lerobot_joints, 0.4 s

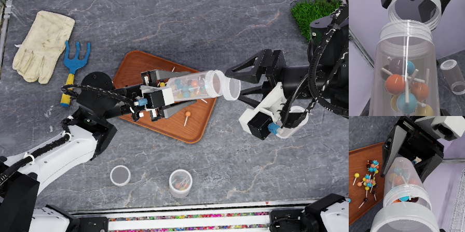R joints 24 71 78 -52 -38 -108, 248 -84 318, 27 80 -54, 41 42 81, 56. L joints -29 86 37 52 51 28, 277 3 251, 18 -98 4, -85 -18 -49, 54. Camera -17 46 864, 35 -2 -94, -4 -100 1
{"right_j1.pos": 23.6, "right_j2.pos": 70.9, "right_j3.pos": 78.4, "right_j4.pos": -52.4, "right_j5.pos": -38.4, "right_j6.pos": -107.7, "right_grip.pos": 60, "left_j1.pos": -28.6, "left_j2.pos": 86.0, "left_j3.pos": 36.8, "left_j4.pos": 52.4, "left_j5.pos": 50.5, "left_j6.pos": 27.6, "left_grip.pos": 58}

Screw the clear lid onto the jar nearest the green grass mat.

{"right_j1.pos": 24.7, "right_j2.pos": 73.1, "right_j3.pos": 76.9, "right_j4.pos": -49.0, "right_j5.pos": -38.1, "right_j6.pos": -106.3, "right_grip.pos": 16, "left_j1.pos": -28.6, "left_j2.pos": 86.0, "left_j3.pos": 36.8, "left_j4.pos": 52.4, "left_j5.pos": 50.5, "left_j6.pos": 27.6, "left_grip.pos": 14}
